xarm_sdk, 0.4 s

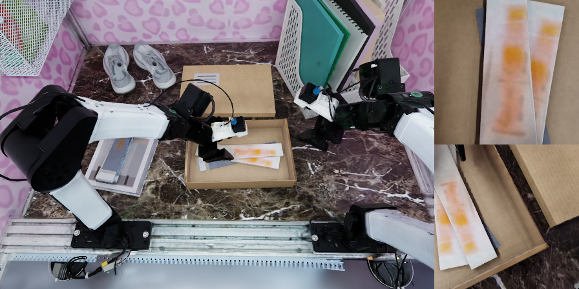R 250 -189 163, 37 60 -71, 91 -40 14, 89. L 240 2 56, 6 -66 -75, -100 -4 -4, 67. Camera -119 1 713, 49 5 -87, 2 -100 -4
right.set_servo_cartesian([249.6, -189.4, 162.8, 169.3, -43.5, 73.9])
right.set_gripper_position(846)
left.set_servo_cartesian([240.5, 2.1, 55.9, -176.6, -41.6, -89.7])
left.set_gripper_position(644)

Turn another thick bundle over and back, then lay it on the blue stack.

right.set_servo_cartesian([249.6, -189.4, 162.7, 169.3, -43.5, 73.9])
right.set_gripper_position(847)
left.set_servo_cartesian([242.7, -1.5, 33.2, -178.3, -40.9, -88.1])
left.set_gripper_position(646)
